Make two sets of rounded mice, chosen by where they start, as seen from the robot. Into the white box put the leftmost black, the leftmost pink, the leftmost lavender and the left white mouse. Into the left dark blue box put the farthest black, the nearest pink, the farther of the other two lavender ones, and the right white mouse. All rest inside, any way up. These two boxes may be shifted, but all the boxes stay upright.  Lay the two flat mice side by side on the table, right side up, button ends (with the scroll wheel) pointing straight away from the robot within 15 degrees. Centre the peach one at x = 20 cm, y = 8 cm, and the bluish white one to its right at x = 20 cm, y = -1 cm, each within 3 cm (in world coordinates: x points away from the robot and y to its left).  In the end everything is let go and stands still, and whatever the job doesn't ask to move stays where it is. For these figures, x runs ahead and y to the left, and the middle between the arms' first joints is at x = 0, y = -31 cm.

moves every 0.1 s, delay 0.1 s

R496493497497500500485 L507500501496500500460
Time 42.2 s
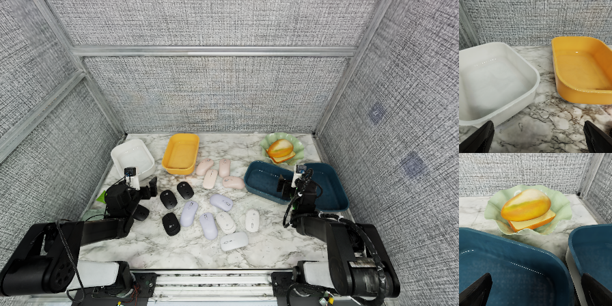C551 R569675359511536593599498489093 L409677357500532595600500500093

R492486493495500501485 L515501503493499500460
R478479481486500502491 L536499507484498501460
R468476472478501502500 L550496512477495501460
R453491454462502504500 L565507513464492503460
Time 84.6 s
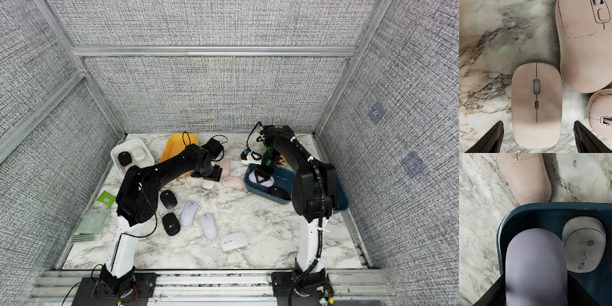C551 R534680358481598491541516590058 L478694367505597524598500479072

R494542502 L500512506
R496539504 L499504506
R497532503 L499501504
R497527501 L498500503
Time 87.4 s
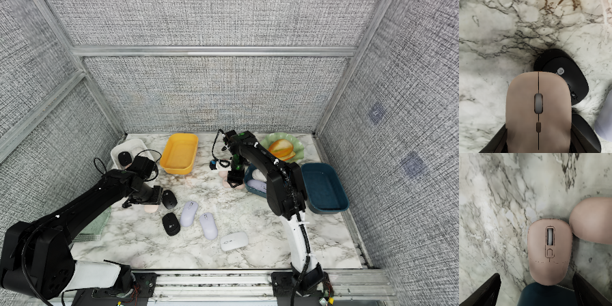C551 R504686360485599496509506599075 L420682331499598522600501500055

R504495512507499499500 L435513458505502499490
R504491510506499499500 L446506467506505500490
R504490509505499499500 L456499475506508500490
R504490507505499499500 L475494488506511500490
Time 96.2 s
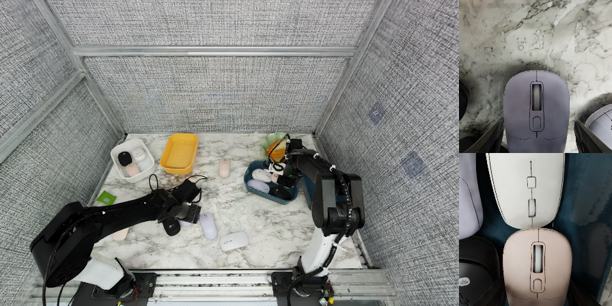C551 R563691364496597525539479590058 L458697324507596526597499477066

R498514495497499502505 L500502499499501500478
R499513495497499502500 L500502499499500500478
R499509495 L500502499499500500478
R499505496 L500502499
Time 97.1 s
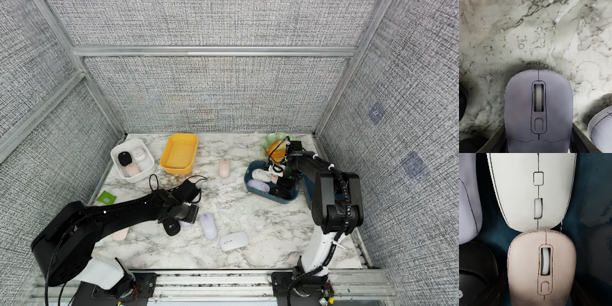C551 R562695364494597523539481590064 L458697324507596526597500476058

R491444483498497500500 L500452518
R484422476499495500500 L495434530
R468417458499489501500 L474435543
R454424444498485501500 L456446546
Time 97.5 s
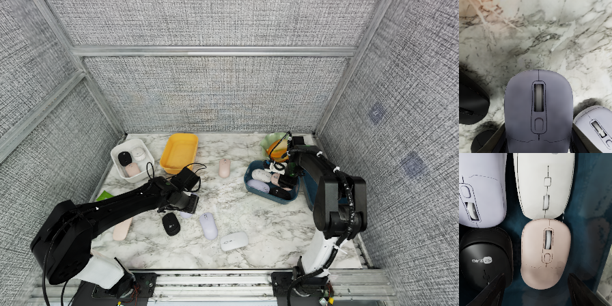C551 R561683359493598520537484592064 L458685332508596526598498478058

R442460428494479503509 L438469545498501503490
R438489421491476503509 L432485545496500502490
R439522418489473505506 L433492547496493499490
R439536423490472506500 L435490552498485495490
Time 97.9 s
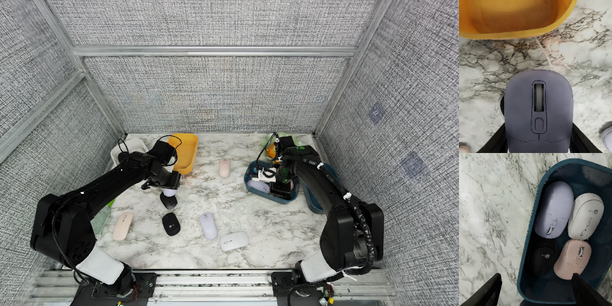C551 R542672338486598512515490598073 L437677350504597525599499487058

R438535430494474508500 L437487556499472492490
R435528438499477509500 L437485557499462489490
R436513448503484510500 L438486555499457488490
R439502454504490510500 L439487552498455487490
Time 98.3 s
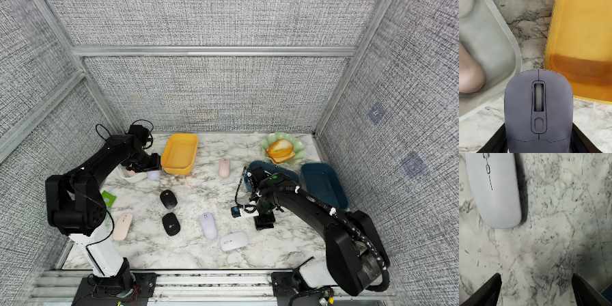C551 R524686310482598493482504598073 L413677370503597524598492518058

R452493469504497509500 L450488541497462489490
R463491479503502508500 L460488532497469491490
R479491492503505506500 L480489515497480493490
R489492499503506504500 L492489504497488495490
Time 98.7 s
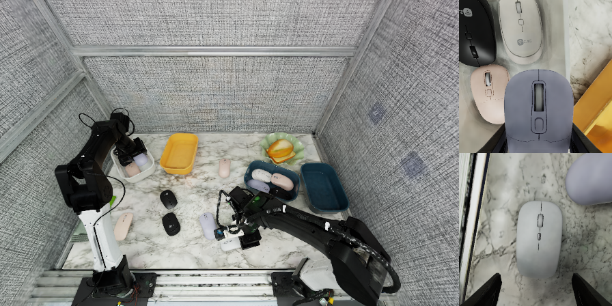C551 R510688298478597491471502596073 L393676388502597525583484553058

R494491502503505503500 L502490496497494497490
R495491503503503503500 L505489496499497498490
R495491502503502503500 L505490498
R496491502503501503500 L505490499
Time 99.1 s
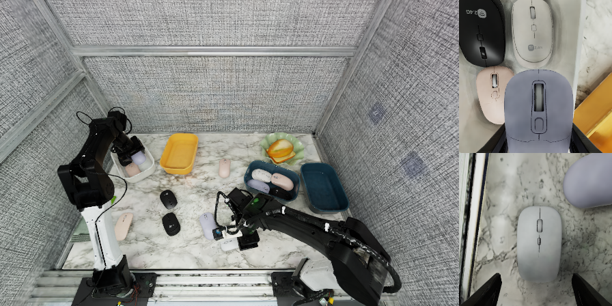C551 R509688297477597492475502597073 L392676388503597522579484559058

R496492502503501503500 L505489499
R497495502 L505489500
R498498502 L503489500
L502490501
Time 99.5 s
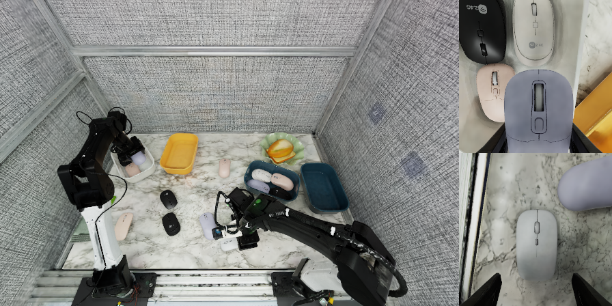C551 R508686297474596494476500597073 L392676388504598522578484560058

L502493501
L502494501
L502494501
L502494501
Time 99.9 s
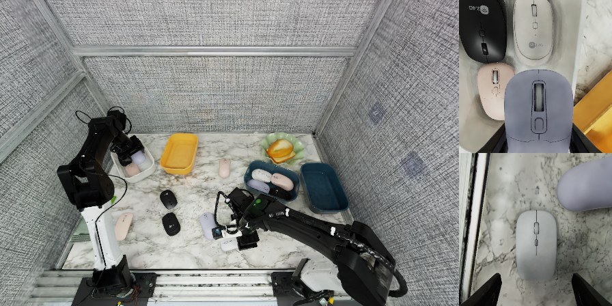C551 R508686298474596494476499597073 L392675388504597522578483561058

L501496501
L501496501
L500496500
L500496500
L500497500
L500496500
L500497500
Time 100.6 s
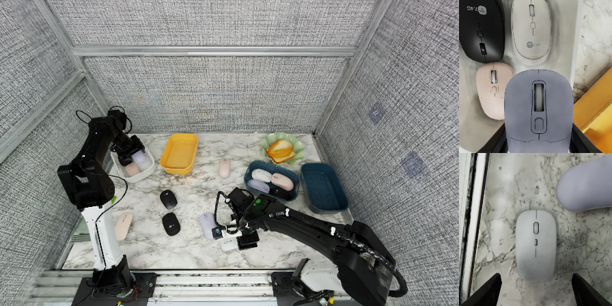C551 R508686298474597494476499597073 L393675388504597522578483560058

L500498500
hold
hold
L500502500
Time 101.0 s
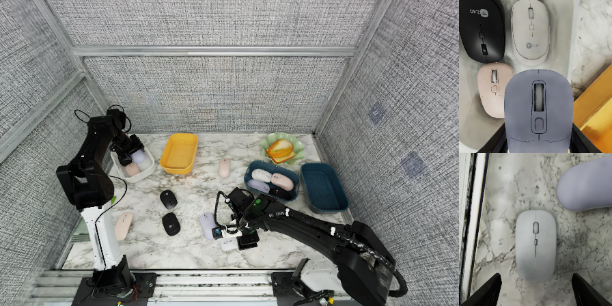C551 R508686298474597494476499597073 L393673388504597523578483560058

L499503500
L500503500
L500502500
R496506499 L500506500
R493512498 L501509500
R491525497 L503519499
R491537496 L505524499
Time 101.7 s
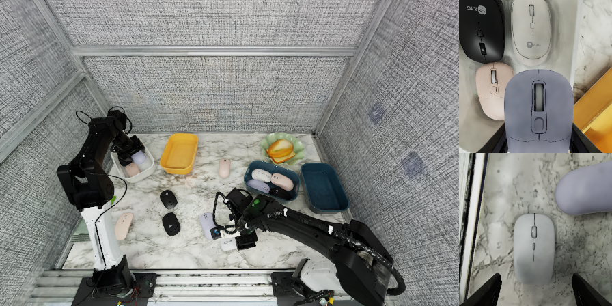C551 R506687298474596495475498597073 L393676387504597522578483560058

R497538496 L505531501
R499532498 L504536504
R499517500 L502533507504499501490
R500510500 L500529509504499501490
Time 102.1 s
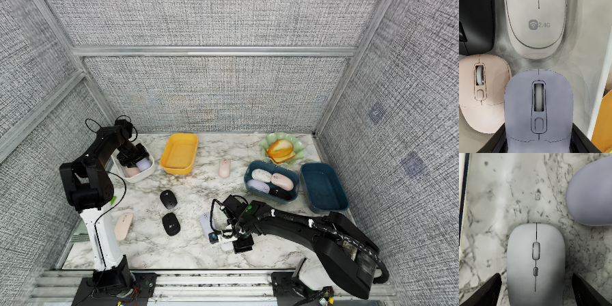C551 R504696297475597494475499597073 L395687385505598519578485560058

R502507498 L498517510504499501490
R505507496 L498512509503499501490
R506508495498501498500 L498509506
R507508494498501498500 L498509502
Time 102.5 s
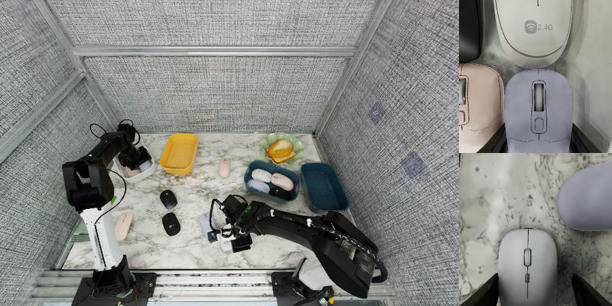C551 R503696298473596496475497597073 L395692387504597523578483560058

R506506495498501498462 L499509500499499500514
R504504497498501499462 L499509499498499500507
R501501499499500499480 L499509499498499500505
R501501499499500499482 L499509498
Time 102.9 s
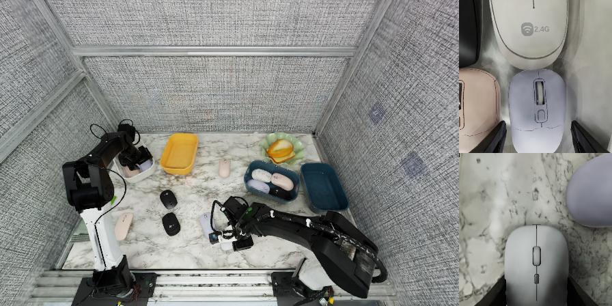C551 R504698297474596495476499597055 L395692387504597524578482560066

R501501499499500499482 L499509498
R501501499499500499482 L499508498
L500508498
R501500499 L500506498
R500499499 L499504498
R498485500500501500490 L498489498
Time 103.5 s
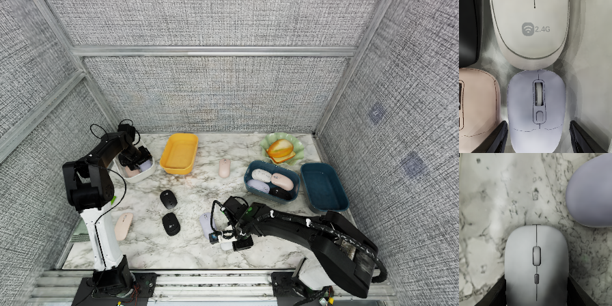C551 R504698297474596495476499597055 L395692388504597524578482560064

R496471500500503500490 L497473499
R483460502499511501490 L494449496500501501500
R469451506500518503490 L490433491501502502500
R449460509500532505490 L488436469502506505500
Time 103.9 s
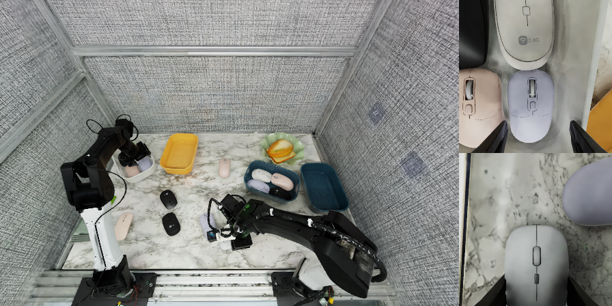C551 R502692297476597493481502598055 L395684389504597525578481560064

R437474511497543505490 L486438450505510509500
R427489512494552505490 L482452425510514515528
R419493517493559507490 L479462417517518521528
R412488522495562511490 L478475422520519523515
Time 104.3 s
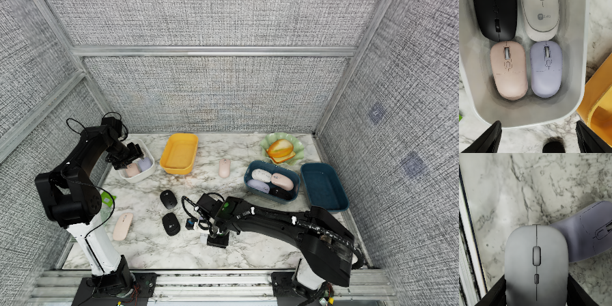C551 R483687298475597499517505598055 L393672370500596526584485552084

R407484524495564514490 L476480436521519524500
R407482524495564516490 L477482459519515521500
R408483524494564518490 L480485472515512517500
R412484522493563519490 L485486490510508512500
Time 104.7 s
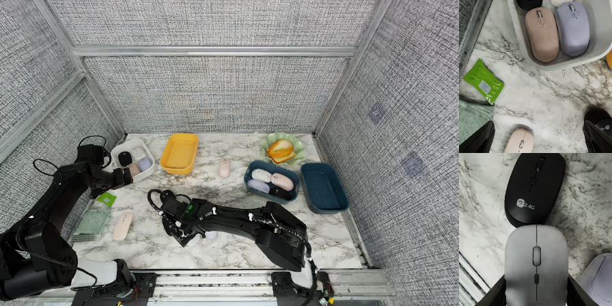C551 R454688303470595509567514573055 L389669344490591541593494537092

R417484522492562519490 L489489499507505508500
R431484519492555517490 L492491504505503505500
R443485517493548515490 L494493503504502504500
R466486513495535511490 L494493501503501503500
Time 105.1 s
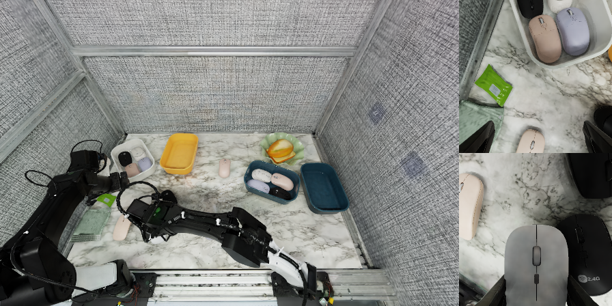C551 R427687309464591519591531526055 L387668342487588546595498532092

R481487511497525508490 L495493501503501503500
R495488508500515504490 L496493500503500503500
R496486508502509503490 L497494501502500502500
R496485507503505503490 L498497500
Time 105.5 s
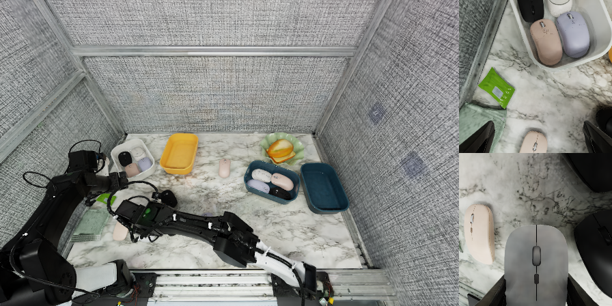C551 R422688310464591522593536502055 L387667342485587548595499531092

R495485507504503504490
R495486506504502504490
R495487507505501504490
R494487506504501504490
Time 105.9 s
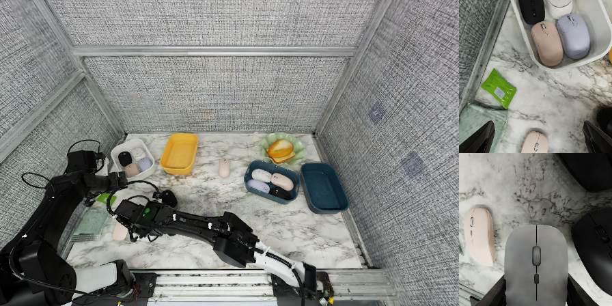C551 R422687311465591523593536499055 L386666342485586548595499531092

R494487505504500504490
R495488503503500503490
R496489501502500503490
R497490500
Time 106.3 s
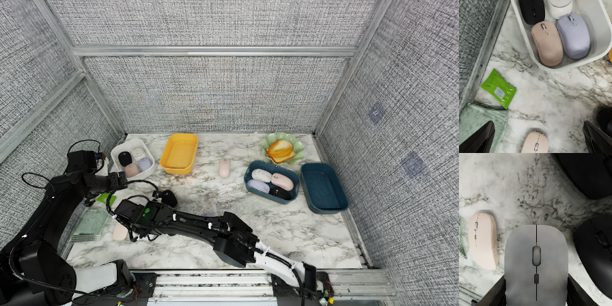C551 R421687312464590526593537499055 L386666342485586548595500531092

R497491499
R498491500
R499492500
R499492500
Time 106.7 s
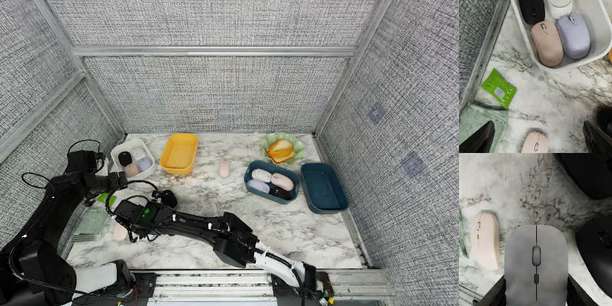C551 R421686312464589526593538500055 L386666342485586548595500531092

R500493500
R500494500
R500496500
hold
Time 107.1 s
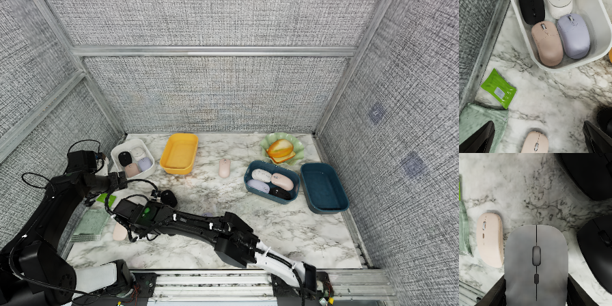C551 R421684312462589527592539500055 L386666342485586548595500531092

R500502500
R500503500
R500503500
R501504499
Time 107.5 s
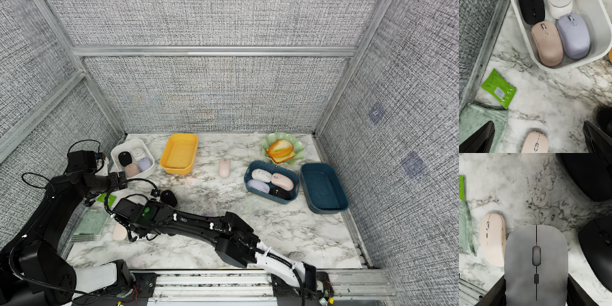C551 R420683312462588527592540500055 L386666342485586548595500531092

R501504499
R501504499
R501504499
R501504500
R497507502
R492511504499500500490
R486522507499500501490
R483541508498500500490
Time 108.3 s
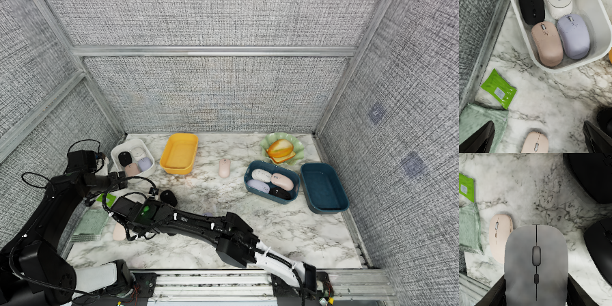C551 R418680313458587528590543500055 L386666343485586548595500531092

R489553504497500497490
R493553502497500497490
R497537501497500498490
R498525501
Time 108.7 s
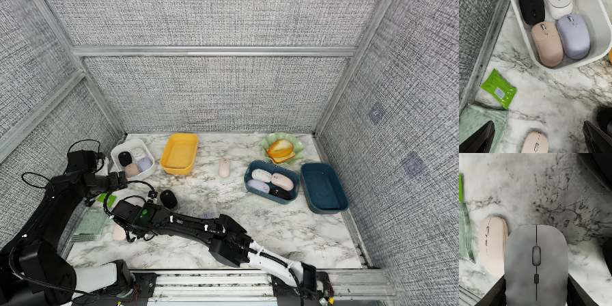C551 R415689313459587527591542500055 L386666343485586548595500531092

R499522501
R501524501
R502523501498500498490
R503524501498500497490
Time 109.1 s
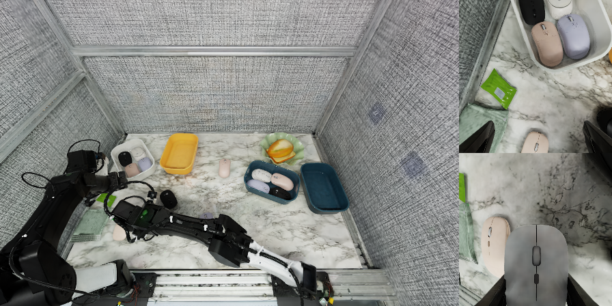C551 R414689314458586527590544500055 L386666343485586548595500531092

R503523501498500497514
R503521501498500497514
R503520501498500497512
R504520501498500497500
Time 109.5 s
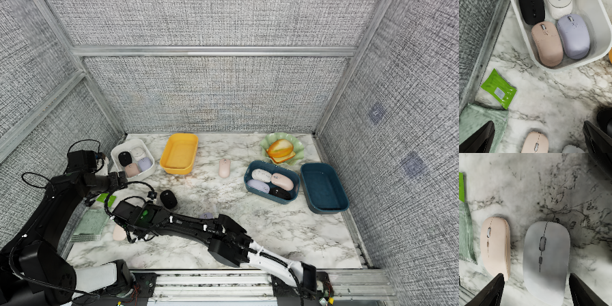C551 R413690314457586527590544500067 L386666343485586548595500531092

R504516500498500497500
R503509499
R500499499
R500495499
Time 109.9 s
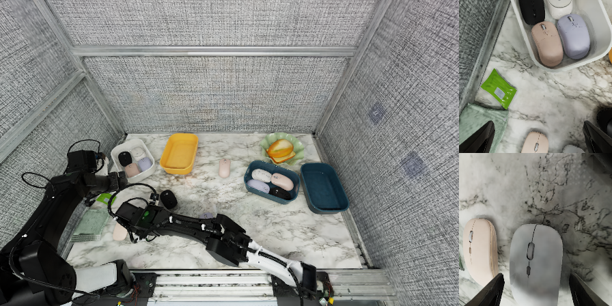C551 R414695314460588525591542500067 L386666343485586548595500531092

R501481496
R502466494
R514444487
R526429481
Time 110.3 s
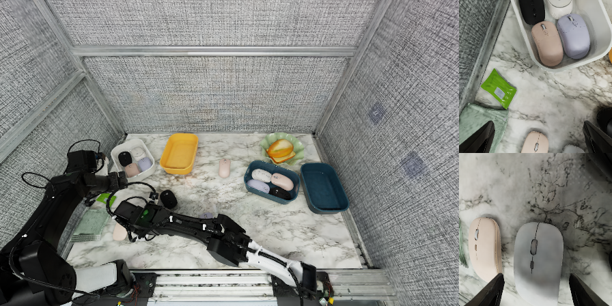C551 R414691314459588525591542500067 L386666342485586548595500531092

R554432474
R568426471
R579438470502500505526
R575450475504500510526
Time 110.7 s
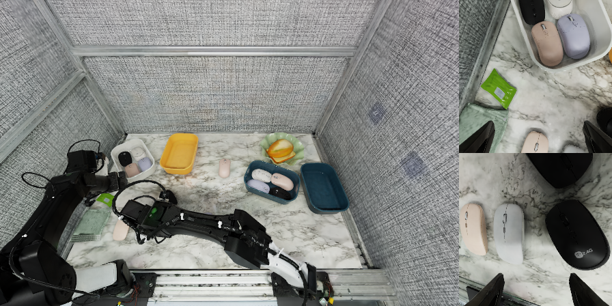C551 R434680307467592523594534498073 L386666342485586548595500531092

R564468480504500510514
R554478484503500508500
R530479491503500508500
R517480494503500508500
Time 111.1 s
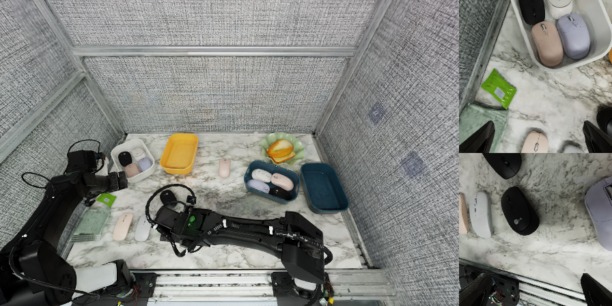C551 R459674300465591523593536498092 L386666342485586548595500531092

R504481497503500507500
R501483498502500506500
R499483499502500505500
R499483499502500505500
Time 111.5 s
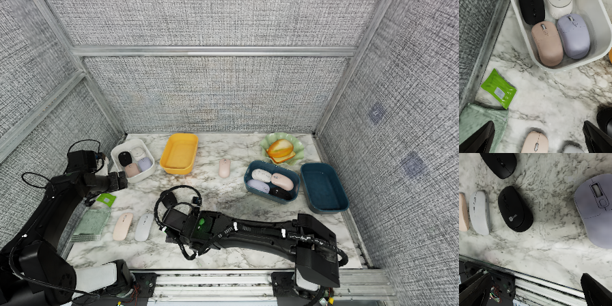C551 R461674299463590524592538499092 L386666342485586548595500531092

R500484498502500504500
R500484498502500504500
R500485499502500504500
R500490499
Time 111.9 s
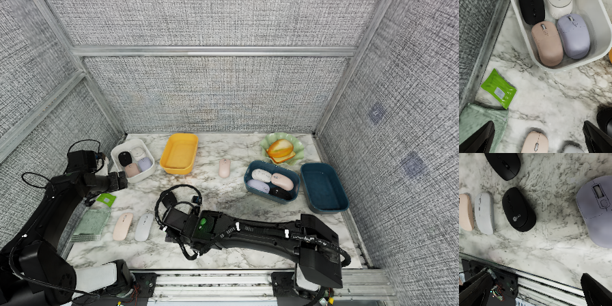C551 R461671299461588525591541499092 L386666342485586548595500531092

R501497499
hold
R501502501
hold
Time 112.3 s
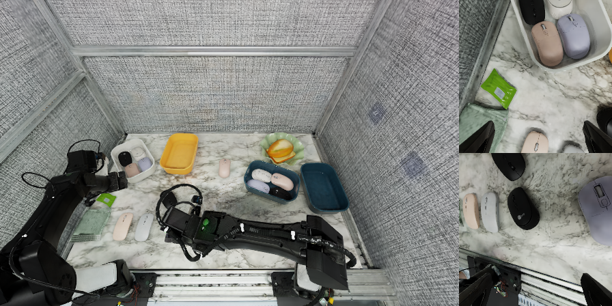C551 R461669298459588525590543499092 L386666342485586548595500531092

hold
hold
hold
hold
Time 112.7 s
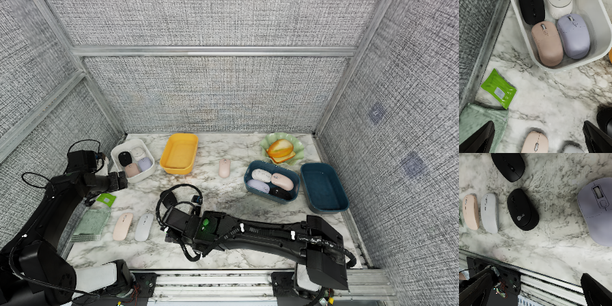C551 R462669299459588526591542499092 L386666342485586548595500531092

hold
hold
hold
hold
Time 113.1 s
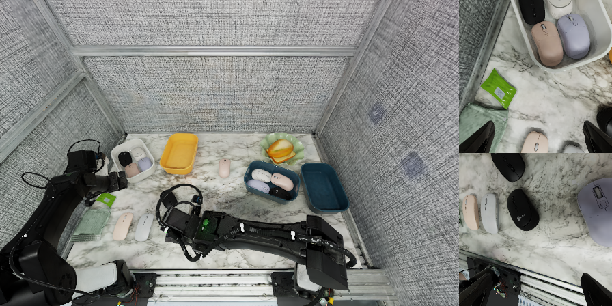C551 R462669299459588526591542499092 L386666342485586548595500531092

hold
hold
hold
hold
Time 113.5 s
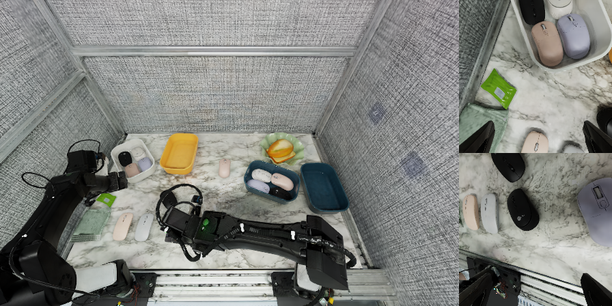C551 R462669299459588526591542499092 L386666342485586548595500531092

hold
hold
hold
hold
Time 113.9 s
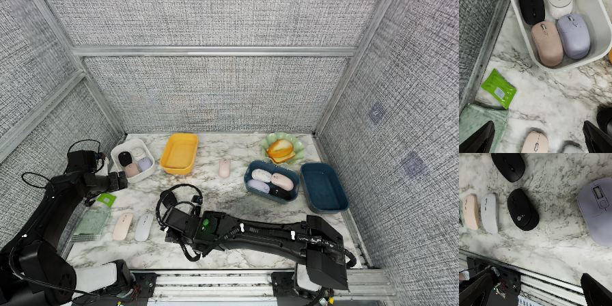C551 R462669299459588526591542499092 L386666342485586548595500531092

done
